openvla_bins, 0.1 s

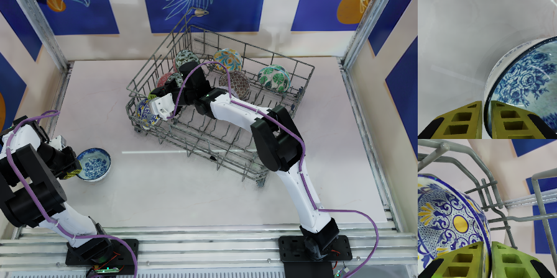R -186 -129 986, -91 2 41, -24 -84 -48, 5. L -418 103 957, 21 42 88, 84 -54 6, 5. Camera 938, -1 -52 -86

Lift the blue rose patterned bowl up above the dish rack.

128 128 128 128 128 128 0 128 128 128 128 128 128 0
